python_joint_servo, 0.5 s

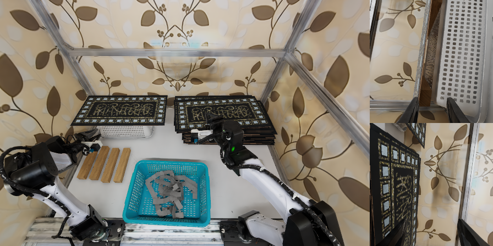R joints 20 73 46 15 -1 -91, 393 -157 270, 91 36 -22, 20 8 98, 64. L joints 36 113 48 43 63 96, 424 426 128, 86 -49 -15, -24 -11 -97, 33. Camera -56 -58 798, 64 1 -77, 1 -100 -1
right.servo_j([0.347, 1.265, 0.795, 0.257, -0.023, -1.585])
right.gripper.move(0.064)
left.servo_j([0.637, 1.966, 0.834, 0.757, 1.105, 1.683])
left.gripper.move(0.033)

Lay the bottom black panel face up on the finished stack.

right.servo_j([0.331, 1.272, 0.799, 0.284, -0.020, -1.582])
right.gripper.move(0.065)
left.servo_j([0.637, 1.933, 0.850, 0.821, 1.125, 1.681])
left.gripper.move(0.034)
